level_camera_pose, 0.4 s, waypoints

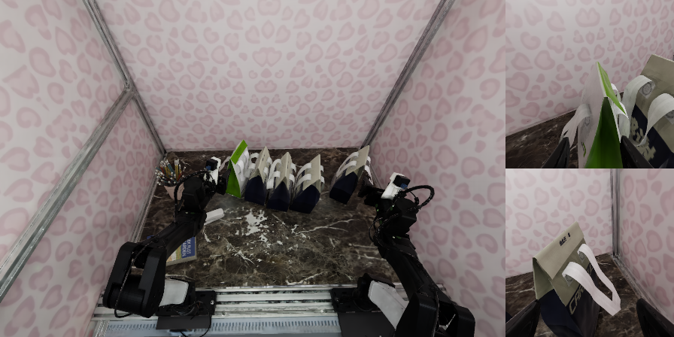R 456 640 451, 17 8 98, 97 14 -18, 89. L -119 634 516, 41 8 91, 91 6 -41, 47. Camera 877, -1 77 63, 100 1 0
R614660363517508598597514482089 L470659379541508591591506459047

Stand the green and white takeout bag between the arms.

L471654379542504591590506458045
